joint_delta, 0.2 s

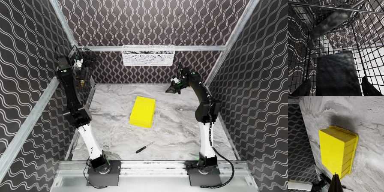R joints 8 136 136 -74 -44 24, 487 -117 189, 10 73 -68, -12 -67 -73, 0. L joints 24 133 151 -57 16 25, 564 514 311, 79 6 -61, -5 -98 -17, 77. Camera -122 57 889, 63 0 -78, 0 -100 0

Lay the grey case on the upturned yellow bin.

R500500500500500500501 L496528542456485502499
